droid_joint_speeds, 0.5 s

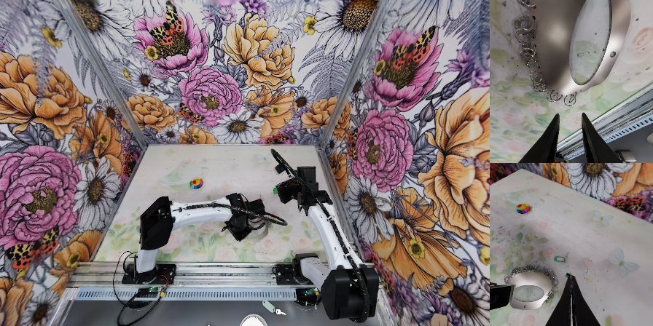R joints 3 62 49 -35 -23 -22, 296 -224 190, 61 42 -67, 56 -83 0, 2. L joints -68 117 91 -65 1 -18, 143 -49 61, -1 2 -100, -77 -64 -1, 30. Camera -149 -83 875, 65 1 -76, 0 -100 0

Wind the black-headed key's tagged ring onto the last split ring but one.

[0.00, 0.00, 0.00, 0.00, 0.01, 0.00, 1.00, -0.02, -0.15, -0.24, 0.23, -0.06, 0.33, 0.86]
